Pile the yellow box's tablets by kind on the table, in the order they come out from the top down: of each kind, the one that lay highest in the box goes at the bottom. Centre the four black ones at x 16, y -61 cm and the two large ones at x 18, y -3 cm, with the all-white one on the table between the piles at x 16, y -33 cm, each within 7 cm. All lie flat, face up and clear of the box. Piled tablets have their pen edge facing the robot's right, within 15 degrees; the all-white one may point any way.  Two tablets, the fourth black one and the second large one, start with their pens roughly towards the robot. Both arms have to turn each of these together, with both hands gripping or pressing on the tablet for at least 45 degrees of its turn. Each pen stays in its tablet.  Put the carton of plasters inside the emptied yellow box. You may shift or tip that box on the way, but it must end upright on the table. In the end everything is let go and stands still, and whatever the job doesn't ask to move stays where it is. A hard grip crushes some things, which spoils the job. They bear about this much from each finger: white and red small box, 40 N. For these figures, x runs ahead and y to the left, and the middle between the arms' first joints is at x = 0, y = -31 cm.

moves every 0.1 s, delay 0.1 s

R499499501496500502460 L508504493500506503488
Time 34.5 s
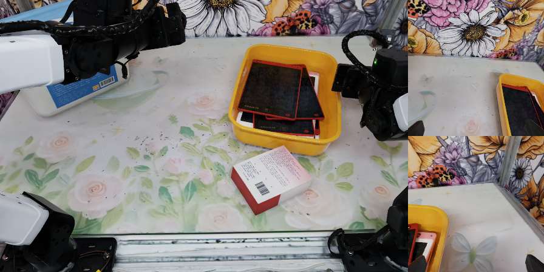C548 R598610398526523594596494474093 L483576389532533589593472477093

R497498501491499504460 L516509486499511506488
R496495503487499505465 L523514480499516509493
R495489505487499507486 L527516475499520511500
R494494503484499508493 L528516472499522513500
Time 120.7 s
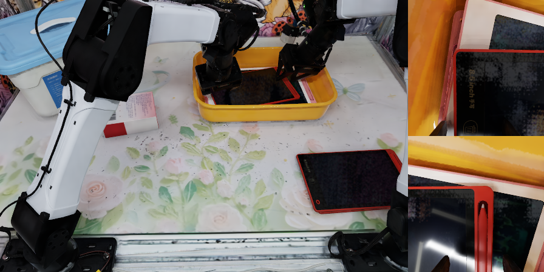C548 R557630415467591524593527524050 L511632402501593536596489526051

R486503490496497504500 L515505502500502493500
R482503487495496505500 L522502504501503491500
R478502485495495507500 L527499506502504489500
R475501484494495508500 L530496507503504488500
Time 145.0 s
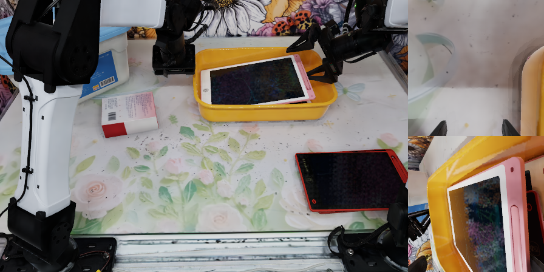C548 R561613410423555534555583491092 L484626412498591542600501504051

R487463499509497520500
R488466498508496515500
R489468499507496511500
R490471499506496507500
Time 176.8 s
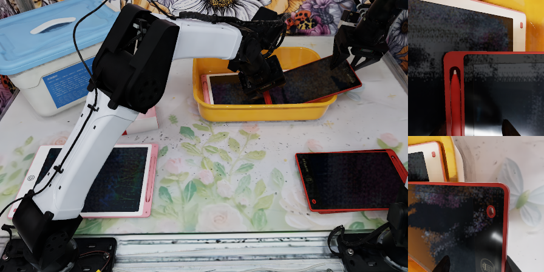C548 R587617402480597513598520499050 L549632403549581533585448503051

R482498501505495508500 L534475503508506484500
R484491502506495506500 L530476502507506486500
R484491501504495506500 L528477501506506487500
R490489500504496503500 L519483499504505491500
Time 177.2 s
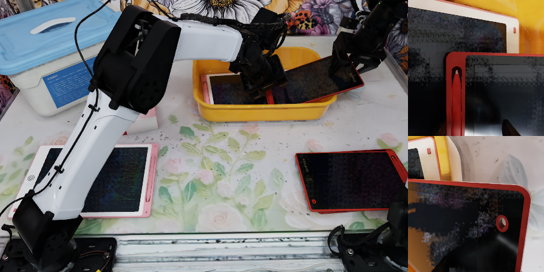C548 R588618403479597515598521499050 L550632404550579535584446502051

R496486502504497501500 L510488499502503494500
R502483503505498499500 L502494499500502497500
R509480504506499497500 L494499498498500501500
R514478505506499498500 L492500498
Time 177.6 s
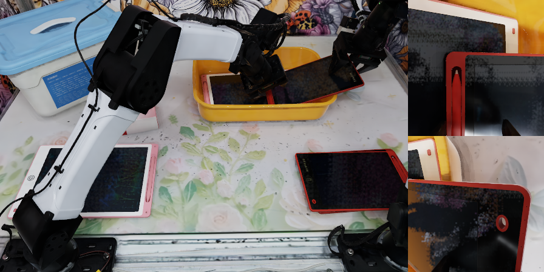C548 R588618403479597516598521499050 L550632404550579536584446502051

R518476506506499498500 L490501498497500503500
R520475508507500505500 L492501496497500502500
R518478508506500511500 L493501495497500502500
R511483508505500519500 L493501495497500502500
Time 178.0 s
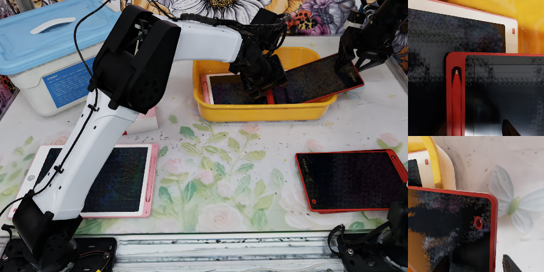C548 R594615405477595521597524498050 L550632404550579536584445502051

R504487508504499524500 L493501495497500502500
R499490508504498528500 L493502495497500502500
R497488508505498529500 L493501495497500502500
R496486509506499530500 L493502495497500502500
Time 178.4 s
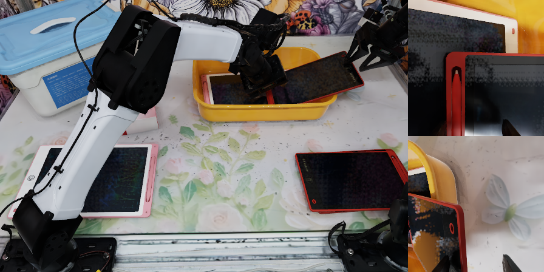C548 R597615408457587523589545495050 L550631404551578536584445502051

R496484509507499530500 L494501496497500502500
R494484510507499531500 L494501497497500502500
R494484509507499531500 L495501498
R494485509507500531500 L496500499
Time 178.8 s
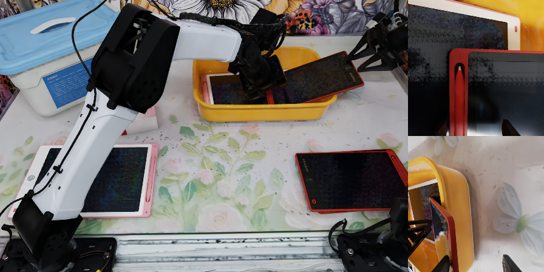C548 R598616411436572526573568495050 L549632403550580535584446502051

R494484509507500531500 L497500500
R494483509507501531500 L497500501
R494483510507501530500 L498500501
R488485509506501524500
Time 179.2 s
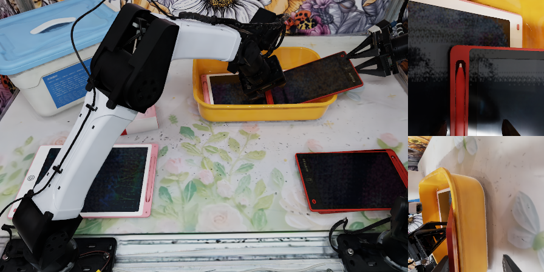C548 R598617413419551529552585495050 L548632402550580534584447503051

R484486510506501518500
R484486508505500512500
R484489507504500509500 L501500502
R483491506503500506500 L501500502
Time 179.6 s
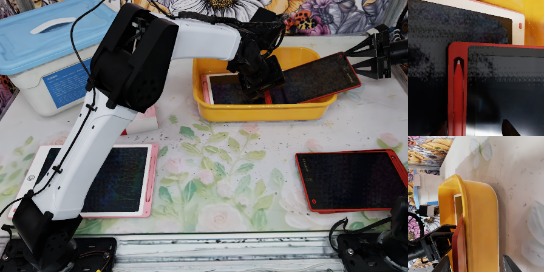C548 R595616416414540532542591498050 L548632402549581533585447503051

R484494505502500505500 L501500502
R486491505502500504500 L502499502
R488486506504500503500 L501499502
R488485506504500503500 L501500502
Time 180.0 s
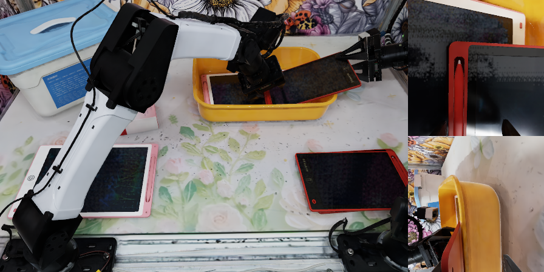C548 R592619417413539531540592496050 L548632402549581533585447503051

R488485505504500503500 L501500502
R491483504504500502500 L501500502
R494482502504500501500
R496481501504500501500
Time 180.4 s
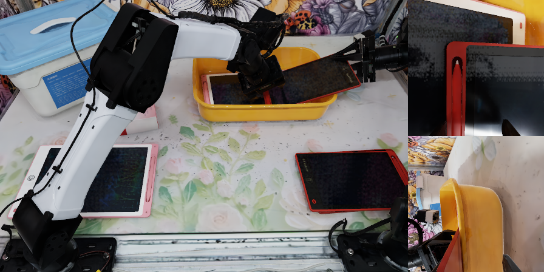C548 R589620418413537532537593496050 L548632402549581533585447503051

R497481500504500500500
R497481500504500500500
R497481500504499499500
R497482500504499499500
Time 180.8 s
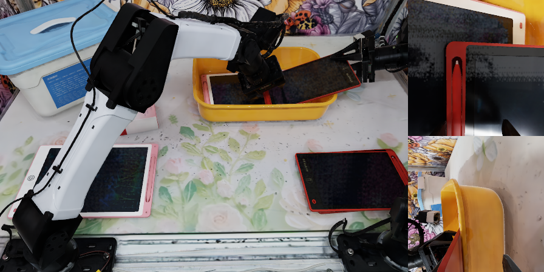C548 R589619418413536532537593497050 L548632402549581533585447503051

R498485500503499500500
R499489500
R500495500
R500497501
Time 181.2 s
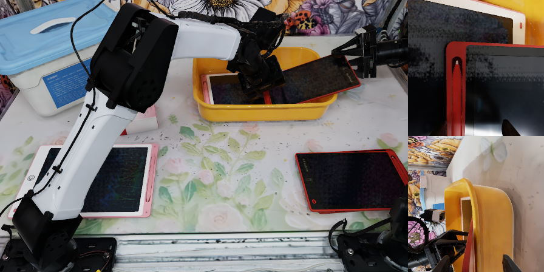C548 R588616418413536532537593498050 L548632402549581533585447503051

R500498502
hold
hold
hold
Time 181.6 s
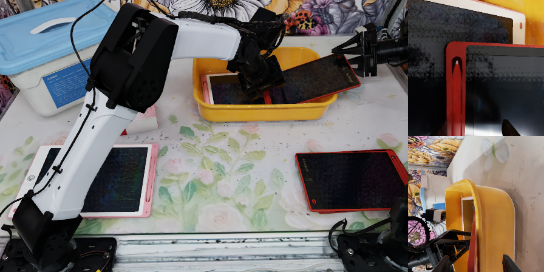C548 R589615418413536532538593499050 L548632402549581533585447503051

hold
hold
hold
hold
R500502500
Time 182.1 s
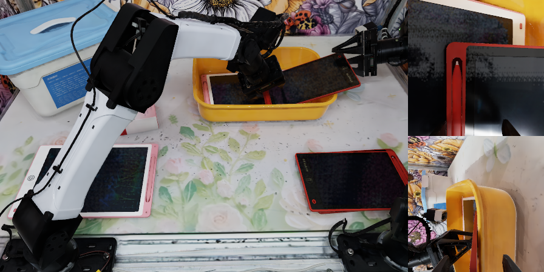C548 R588615418412535533537593500050 L548632402549581533585447503051

R500502500
R500503500500500500460 L500500500501500500524
R501504501500500500460 L501500500501500500524
R501505501500501500469 L499503499500500501513
R501506502500501500489 L496507496498500503500
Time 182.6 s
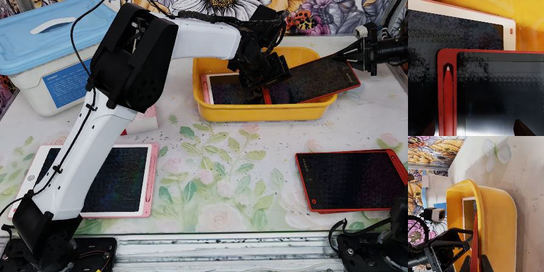C548 R588615418412535533537593500005 L549630404551579535584445502073

R502507502 L494506496498500503500
R502508502 L493505496498500503500
R502508501 L486500496498500503500
R502509502 L478495495498500503500
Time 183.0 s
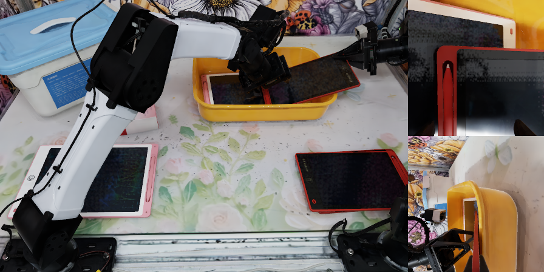C548 R588615419412535533537593500005 L549630404551579535584445502073

R503506501 L470483495498500503500
R503504501 L465469496498501502500
R504502500 L469461496
R505497499499502499496 L476448495
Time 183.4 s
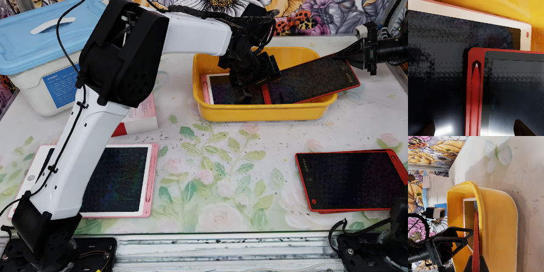C548 R588615419412535533537593500005 L538630404545583532586450508073

R506492498499503499496 L484435493503504496500
R507487497499504499496 L487424493505505494500
R506486496499503499496 L493429495506505494500
R509475492499506499496 L489427495507502492500
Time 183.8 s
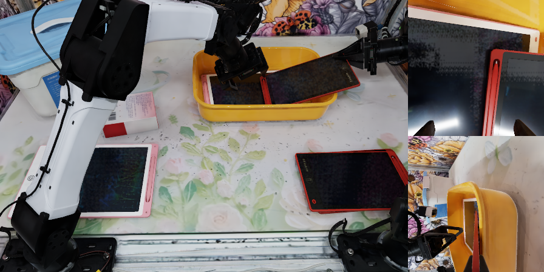C548 R588614419412535534537593500005 L531621403542585531588453509073

R513464488499508499496 L485424495508500490500
R517455483498511501496 L482429490510495487500
R521450483499513502496 L481436488512490484500
R517464488499510502496 L491450491511491485500
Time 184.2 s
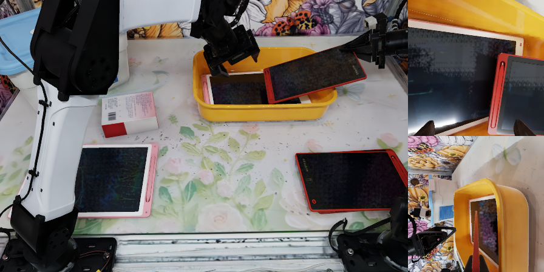C548 R591603415415535540537593498005 L523611400544583535585450513073

R516468487499510506496 L497454497514488482500
R515469485499511510496 L497454500516485480500
R512470483499512513496 L494454497517483480500
R510465486502512514496 L496446499518483479500
